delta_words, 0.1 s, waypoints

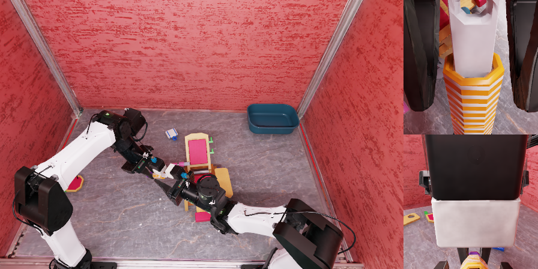R -111 662 363, -86 3 50, 50 -8 86, 36. L -151 695 390, 47 86 -19, -50 8 -86, 12. Camera 872, 2 78 63, 100 -2 0

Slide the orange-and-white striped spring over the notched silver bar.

R right 1 near 1 tipaway 0 open 1 L right 0 tipaway 0 close 12
